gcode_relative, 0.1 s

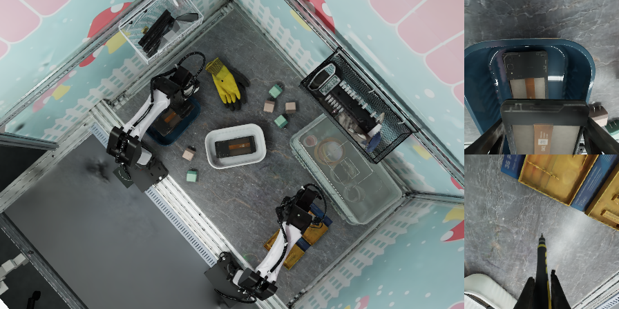R 323 -195 154, -1 0 -100, -84 -55 1, 15. L 251 379 118, -1 -9 -100, 15 -99 9, 73. Camera 247 42 1517, 3 4 -100, 78 -62 0

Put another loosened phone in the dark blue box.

T1 G91 G1 X0.0 Y0.0 Z0.0 A0.0 B0.0 C0.0 S0.0
T2 G91 G1 X-1.2 Y-0.5 Z-8.3 A-0.1 B0.1 C0.0 S31.6
